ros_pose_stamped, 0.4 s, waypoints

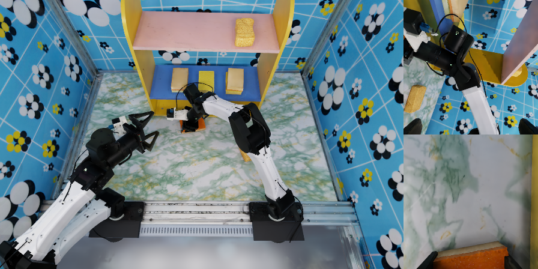R 386 70 19, 2 52 -85, 100 4 5, 60. L 237 144 271, 77 -62 -17, 22 1 98, 92. Camera -151 -25 899, 49 1 -87, 0 -100 0
right_pose: {position: {x: 0.3864, y: 0.0702, z: 0.0186}, orientation: {x: -0.661, y: -0.700, z: -0.203, w: 0.178}}
right_gripper: {position: 0.0597}
left_pose: {position: {x: 0.2372, y: 0.1438, z: 0.2710}, orientation: {x: 0.664, y: 0.378, z: 0.237, w: 0.600}}
left_gripper: {position: 0.0924}

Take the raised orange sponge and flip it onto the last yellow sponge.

right_pose: {position: {x: 0.3844, y: 0.0720, z: 0.0460}, orientation: {x: -0.671, y: -0.693, z: -0.194, w: 0.181}}
right_gripper: {position: 0.0427}
left_pose: {position: {x: 0.2374, y: 0.1430, z: 0.2709}, orientation: {x: 0.667, y: 0.376, z: 0.235, w: 0.599}}
left_gripper: {position: 0.0933}
